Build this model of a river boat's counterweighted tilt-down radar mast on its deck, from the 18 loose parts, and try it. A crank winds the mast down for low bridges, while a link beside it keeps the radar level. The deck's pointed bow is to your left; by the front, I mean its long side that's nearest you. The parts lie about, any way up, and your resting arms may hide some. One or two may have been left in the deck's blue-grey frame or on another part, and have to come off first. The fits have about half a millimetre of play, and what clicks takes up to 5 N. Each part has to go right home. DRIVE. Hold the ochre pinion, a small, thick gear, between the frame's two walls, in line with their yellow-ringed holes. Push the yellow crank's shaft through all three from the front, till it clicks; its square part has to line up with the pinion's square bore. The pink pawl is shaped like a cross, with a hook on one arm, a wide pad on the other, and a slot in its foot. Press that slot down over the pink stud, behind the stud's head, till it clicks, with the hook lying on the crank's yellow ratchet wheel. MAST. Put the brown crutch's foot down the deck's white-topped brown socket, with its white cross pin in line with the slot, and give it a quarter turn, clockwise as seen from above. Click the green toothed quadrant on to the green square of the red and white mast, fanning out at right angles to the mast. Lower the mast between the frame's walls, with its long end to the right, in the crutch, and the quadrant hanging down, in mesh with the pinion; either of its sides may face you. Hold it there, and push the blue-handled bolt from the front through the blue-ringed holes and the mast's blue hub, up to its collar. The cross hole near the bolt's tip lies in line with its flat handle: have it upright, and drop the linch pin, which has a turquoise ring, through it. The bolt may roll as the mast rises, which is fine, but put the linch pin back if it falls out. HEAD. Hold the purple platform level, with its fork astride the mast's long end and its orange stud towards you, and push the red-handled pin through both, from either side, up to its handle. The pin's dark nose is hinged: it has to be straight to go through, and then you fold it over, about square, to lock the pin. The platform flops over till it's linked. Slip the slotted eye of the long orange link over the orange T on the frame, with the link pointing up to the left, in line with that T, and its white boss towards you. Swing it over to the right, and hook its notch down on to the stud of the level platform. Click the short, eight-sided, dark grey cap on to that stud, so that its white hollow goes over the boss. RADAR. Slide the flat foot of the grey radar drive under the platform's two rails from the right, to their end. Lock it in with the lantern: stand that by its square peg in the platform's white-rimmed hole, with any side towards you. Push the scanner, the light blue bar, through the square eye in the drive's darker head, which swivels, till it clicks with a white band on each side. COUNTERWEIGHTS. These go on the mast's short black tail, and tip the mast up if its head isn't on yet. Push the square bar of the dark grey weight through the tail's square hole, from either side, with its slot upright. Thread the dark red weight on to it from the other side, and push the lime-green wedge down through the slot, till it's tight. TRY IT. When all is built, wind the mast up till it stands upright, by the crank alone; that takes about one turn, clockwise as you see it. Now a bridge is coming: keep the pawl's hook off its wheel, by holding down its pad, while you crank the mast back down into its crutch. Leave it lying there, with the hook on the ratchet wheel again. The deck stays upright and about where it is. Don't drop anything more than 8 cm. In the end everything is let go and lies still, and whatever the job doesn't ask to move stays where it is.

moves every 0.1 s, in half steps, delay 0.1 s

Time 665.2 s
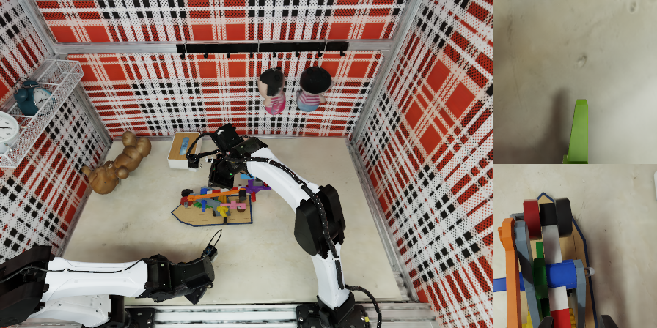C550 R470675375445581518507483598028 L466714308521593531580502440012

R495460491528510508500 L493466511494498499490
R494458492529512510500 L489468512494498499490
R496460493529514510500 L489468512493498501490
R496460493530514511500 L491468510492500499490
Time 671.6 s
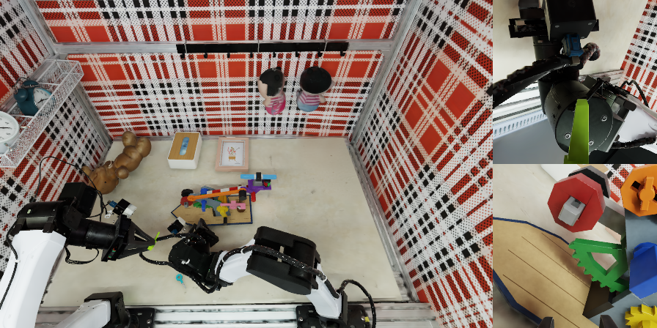C550 R461699352481531593575443534029 L443658315577563510559425529012

L507456528487482475490
L507456528487482475490
L507454530484480474490
L506456529483480473490
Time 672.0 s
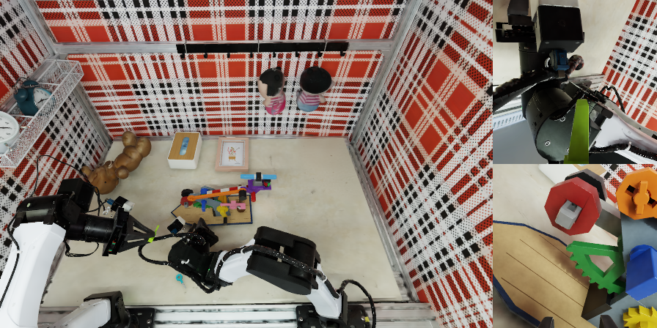C550 R461698352482530594576444533029 L443655319580558512550423539012

L504456533480480473490
L505456535480480473490
L505462525484486477490
L507466515490490482490
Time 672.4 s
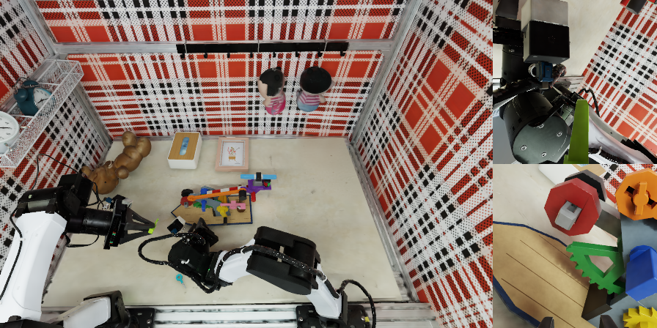C550 R461698352482530594576444533029 L442653323584552513539424551012

L506470508497494487490
L507472505500496490490
L505472506500496490490
L505472506502496490490
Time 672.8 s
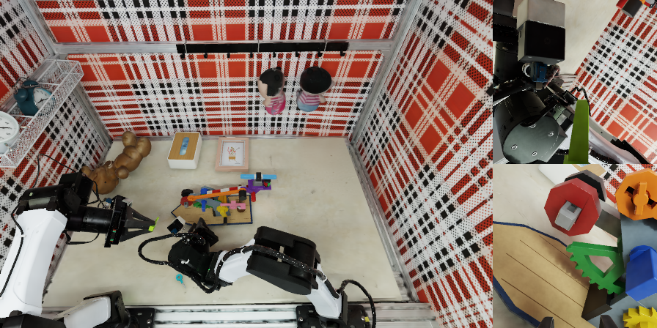C550 R461698352482530594576444533029 L443652324585550514536424555012

L505478503501498492490
L503488500498498494490
L502494499
hold
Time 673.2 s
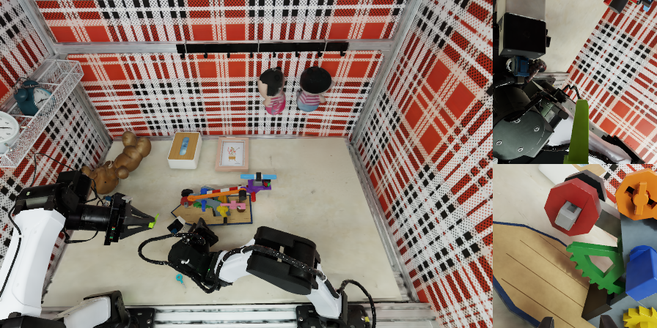C550 R461698352482530594576444533029 L443649325587547515533423554012

hold
hold
hold
L498498510493496495490
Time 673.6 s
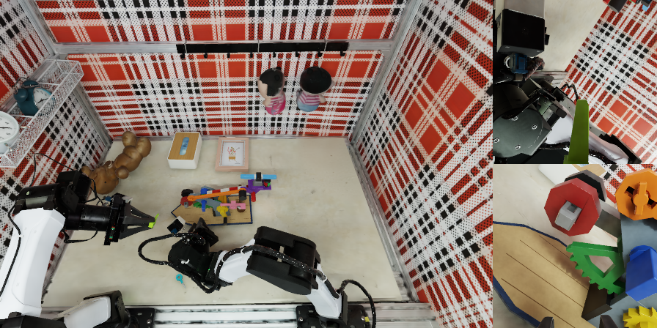C550 R461698352482530594576444533029 L443649325587547515532423555012

L497496521484490490490
L496494529474486485490
L496494532472486482490
L497492534472486482490
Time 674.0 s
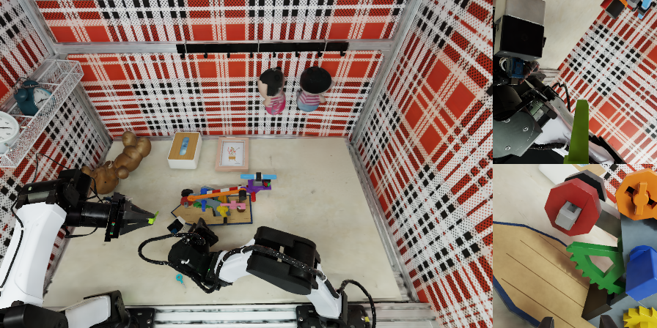C550 R461698352481530594576444533029 L442649329589543515524428565012

L498494533469486482490
L499496530473488483490
L498498533474490485490
L497500534479490487490
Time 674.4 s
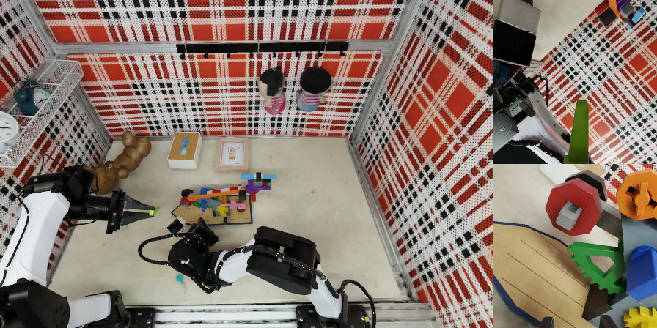C550 R461698352481530594576444533029 L442648333591539514515436575012

L498502535483490488490
L500504534485492489490
L500506534485494489490
L499508537484494490490
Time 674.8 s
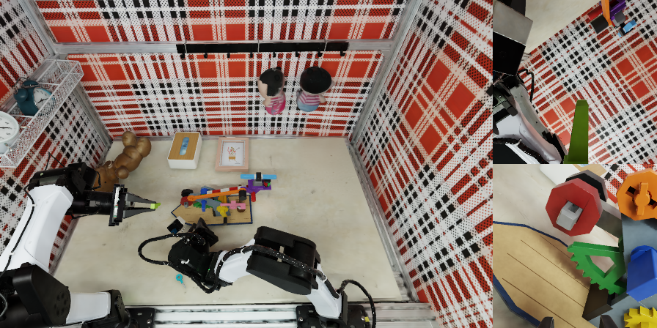C550 R461698352481530594576444533029 L441649338593535515508444582012

L499508537484494490490
L501508536485494492490
L503510534487494490490
L504512533485496492490
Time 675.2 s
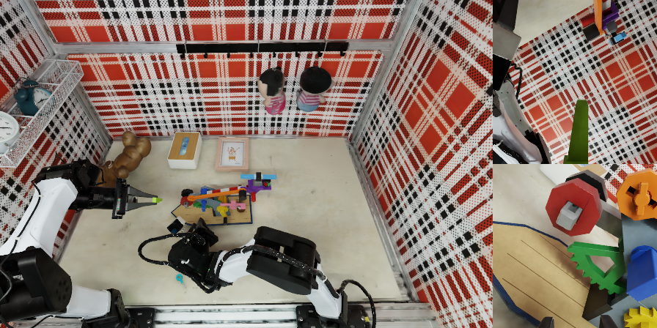C550 R461698352481530594576444533029 L441651343594532515502452588012

L504514533485496492490
L504516533485498492490
L506516532485498492490
L507518530485498492490
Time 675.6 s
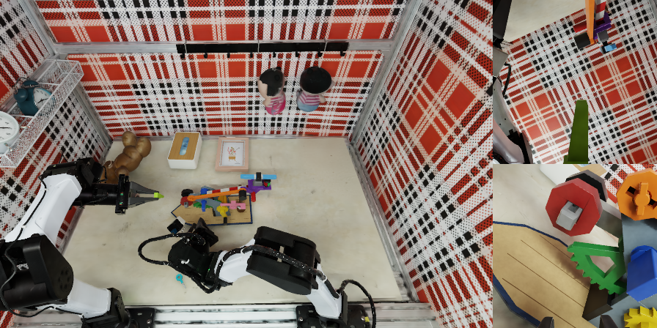C550 R461698352481530594576444533029 L440653348594529515498460591012

L510518528485498492490
L510520528484500493490
L510522528484500493490
L510524528484500493490
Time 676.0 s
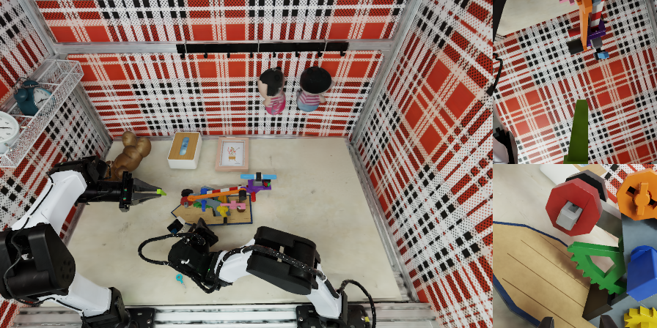C550 R461698352481530594576444533029 L440657353595527514494469595012

L510522525484500493490
L514522523484500493490
L514524523484502493490
L515524521485502494490
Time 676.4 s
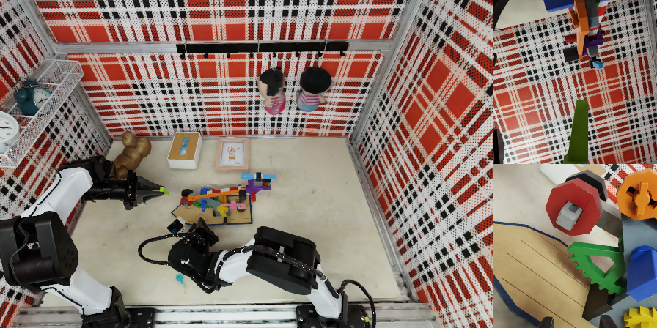C550 R461698352481530594576444533029 L441660357596525513493477597012

L515524521485502494490
L515522518486502496490
L514522517488502495490
L516524516488502495490
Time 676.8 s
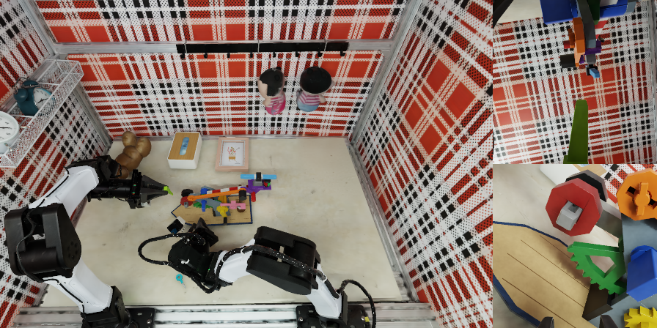C550 R461698352481530594576444533029 L442664360596524511492485599012

L516524516486502496490
L519526513487502497490
L517526512487502497490
L519528510487504497490
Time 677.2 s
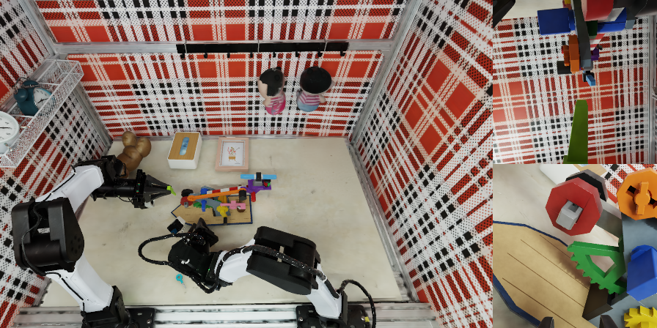C550 R461698352481530594576444533029 L443667362597523510492490599012

L518532509485504497490
L519534507485504497490
L521530506487504497490
L518530503492504499490
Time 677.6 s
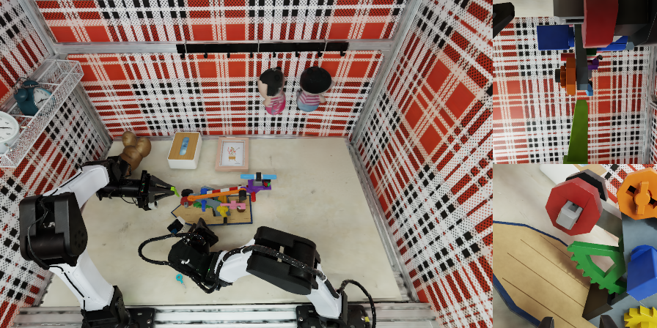C550 R461698352481530594576444533029 L445671364597523508493497600012

L518536500492504499490
L516544497493502498490
L516548494494502499490
L513544494
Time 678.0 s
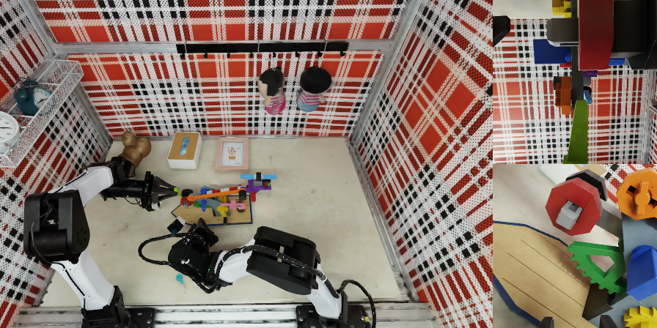C550 R461698352481530594576444533029 L446675365597523507493499600012

L513534497
L510526497
L511520494
L511518491494502499490
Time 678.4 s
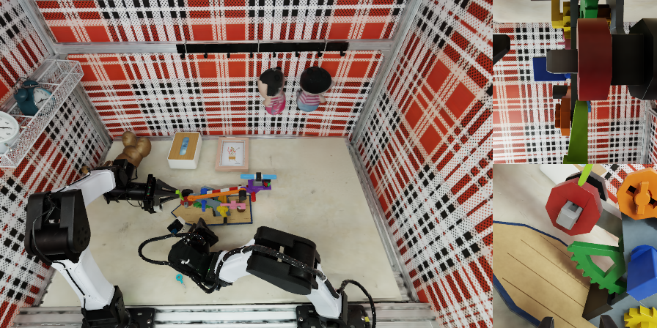C550 R461698352481530594576444533029 L447677365597523507493497600012

L511516491494504499490
L511516491494504499490
L509516490494504499490
L509514490494502499490
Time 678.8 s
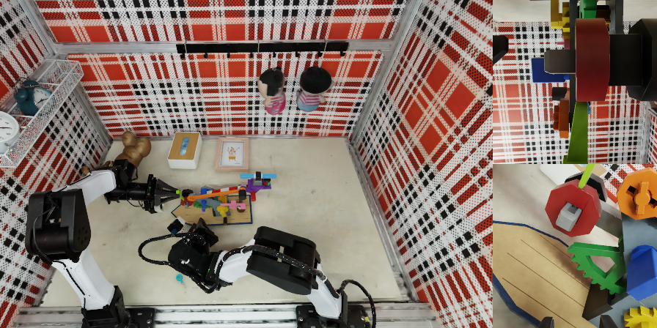C550 R461698352481530594576444533029 L447678366597522507493498600012

L505510491
L503508495
hold
hold
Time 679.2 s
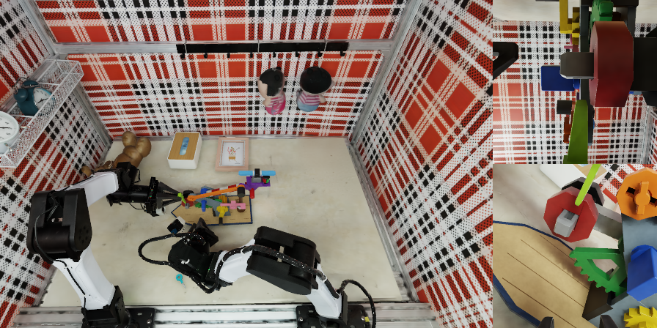C550 R461698352481530594576444533029 L448680364597522505494500600012

hold
hold
hold
hold
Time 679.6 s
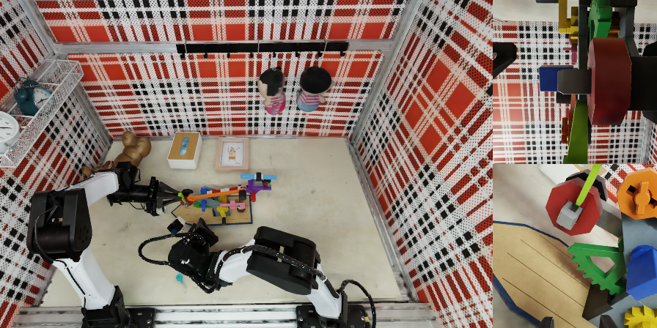C550 R461698352481530594576444533029 L448680364597522506494501600012

L494498499
L491498502
L493500501
L496500501
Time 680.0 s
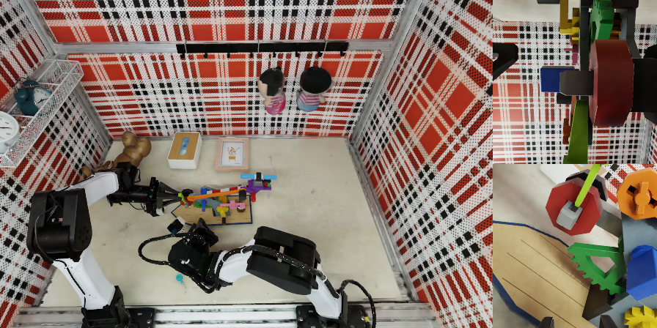C550 R461698352481530594576444533029 L448680364597522505494501600012

L495502504
L497502505
L497502505
L498502504
L498502504
L498502504
L497502503
L497502503
L497502503
hold
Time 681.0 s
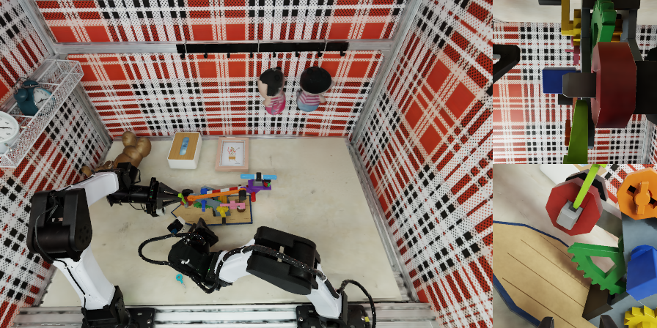C550 R461698352481530594576444533029 L448680364597522505495501600012

L497498503
L497498503
hold
hold
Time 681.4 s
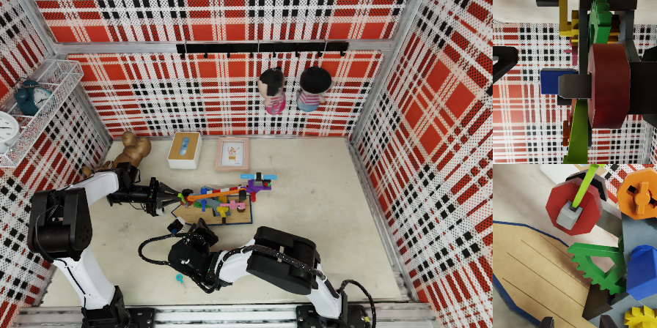C550 R461698352481530594576444533029 L448680364597522505495500600012

hold
hold
hold
hold
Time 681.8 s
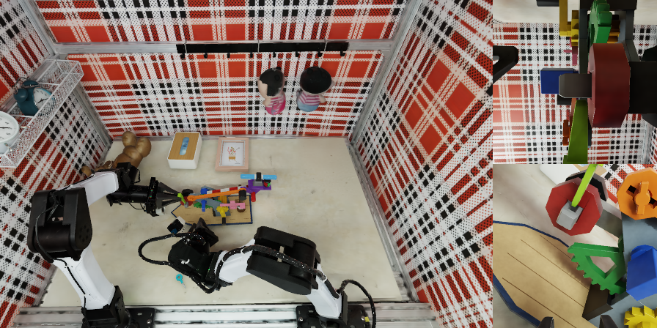C550 R461698352481530594576444533029 L448680364597522505495500600012

L503500500
L503502500
L504504499
L504504499
L504506499
L503508497
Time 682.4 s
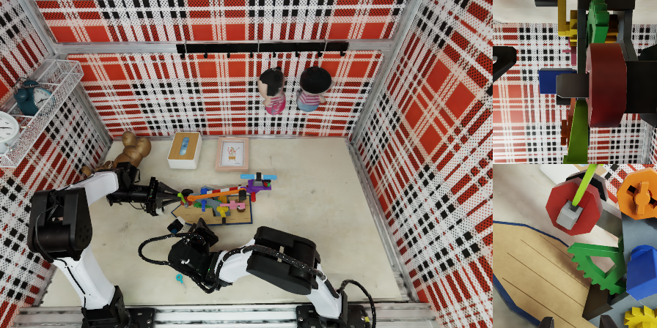C550 R461698352481530594576444533029 L448680365597522506494500600012

L505508496
L505510496
L505512496
L505514496
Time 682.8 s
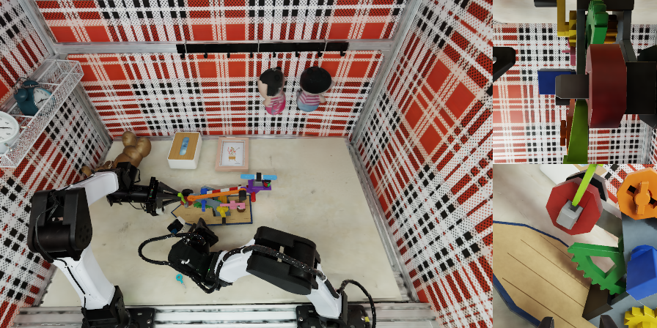C550 R461698352481530594576444533029 L448681365597522506494499600012

L506514498
L506516498
L506516498
L506518498
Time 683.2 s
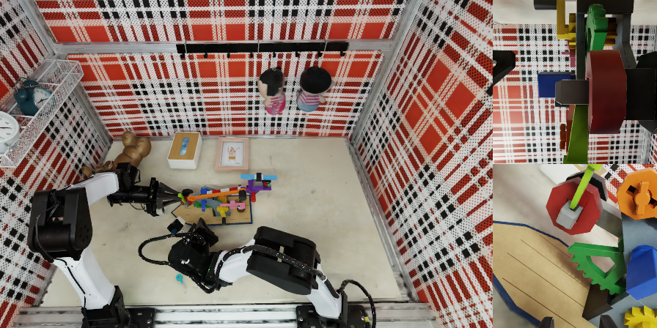C550 R461698352481530594576444533029 L448681365597522506494500600012

L507518496
L507520496
L509520498
L507518499
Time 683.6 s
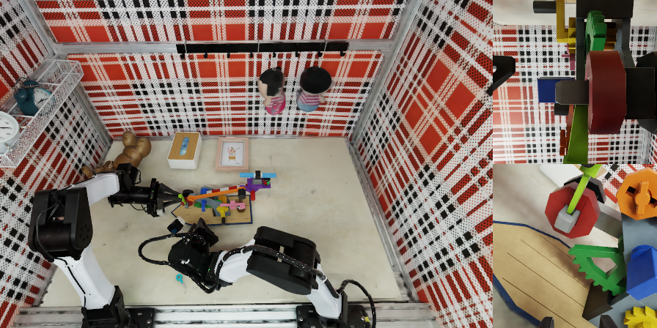C550 R461698352481530594576444533029 L448683365597522506494500600012

L506518498
L506518498
L506518498
L506518498
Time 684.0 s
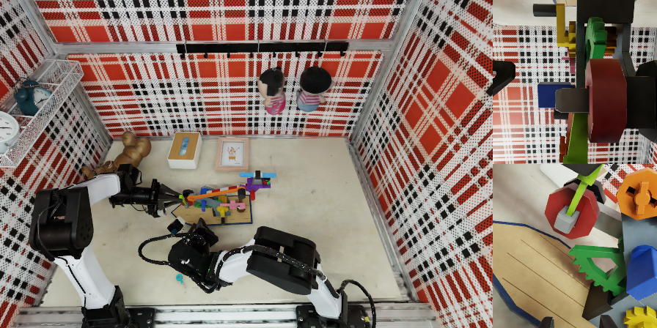C550 R461698352481530594576444533029 L448684365597522506494500600012

L506516498
L506516498
L506516498
L506516498
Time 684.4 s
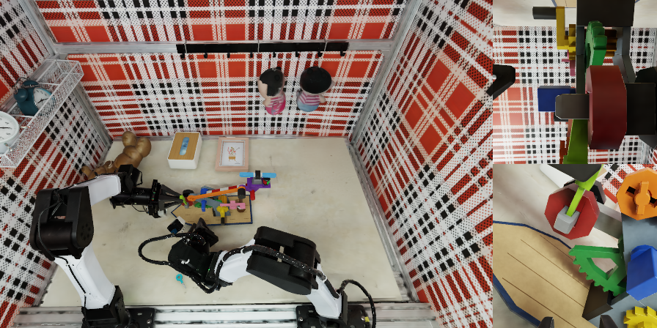C550 R461698352481530594576444533029 L448684365597522506494500600012

L506518498
L506518498
L506518498
L506520498
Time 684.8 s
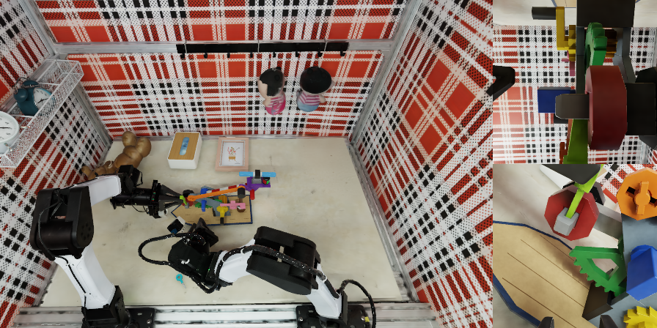C550 R461698352481530594576444533029 L449685365598521506494500600012

L506520498
L506520498
L500500500500500500490
hold
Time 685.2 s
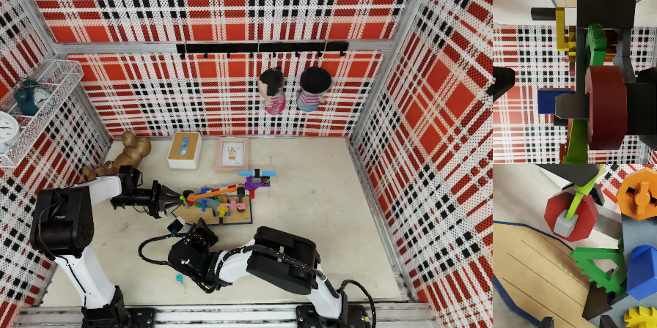C550 R461698352481530594576444533029 L449685365598521506494500600012

hold
hold
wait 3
L498498501
L497498503
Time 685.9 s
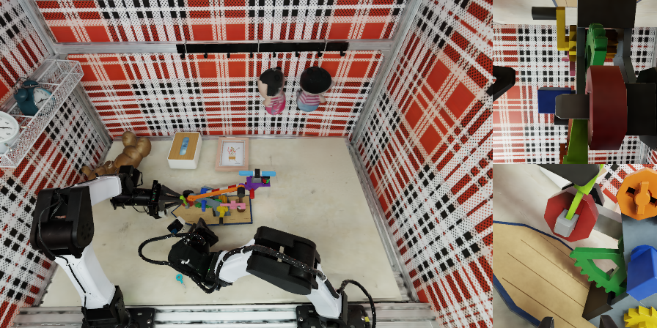C550 R461698352481530594576444533029 L449685365598521506494501600012

L496496501
L496496501
L496496501
L496496501
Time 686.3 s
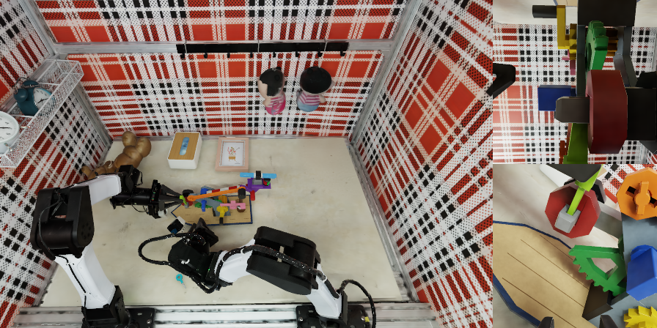C550 R461698352481530594576444533029 L448684365598521505494501600012

L496496501
L497496503
L496494501
L496494501
